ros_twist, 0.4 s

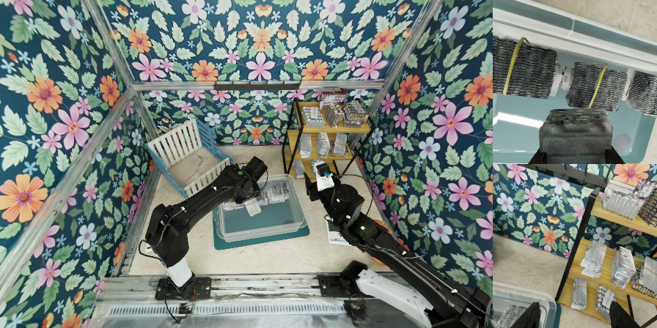R 308 -174 307, 98 17 -14, 20 -95 25, 59. L 306 64 165, 34 -10 -94, 34 -91 22, 41. Camera -120 73 885, 63 -1 -77, -1 -100 0

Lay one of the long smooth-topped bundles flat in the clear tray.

right_twist: {linear: {x: 0.073, y: -0.079, z: 0.050}, angular: {x: 0.18, y: -0.06, z: -0.15}}
right_gripper: {position: 0.058}
left_twist: {linear: {x: -0.031, y: 0.031, z: -0.054}, angular: {x: 0.15, y: 0.03, z: -0.14}}
left_gripper: {position: 0.030}
